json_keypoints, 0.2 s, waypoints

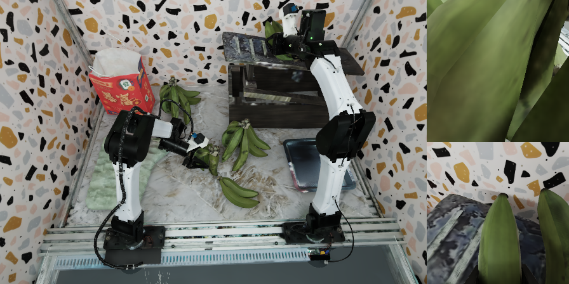R 582 -188 368, 83 41 -38, 38 -91 -15, 35. L 275 51 51, -31 -89 -33, -95 28 15, 61. Camera -179 46 851, 56 -2 -83, -3 -100 0
{"right": {"points": [482.5, -236.9, 413.6, 571.6, -162.9, 371.7, 592.4, -213.2, 363.3]}, "left": {"points": [312.4, 157.4, 90.8, 236.9, 61.7, 56.7, 313.4, 39.5, 44.8]}}

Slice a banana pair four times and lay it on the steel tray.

{"right": {"points": [489.8, -298.7, 415.3, 587.3, -234.7, 378.2, 602.3, -279.7, 371.1]}, "left": {"points": [312.4, 157.8, 90.1, 239.7, 61.1, 56.2, 310.7, 40.6, 44.9]}}
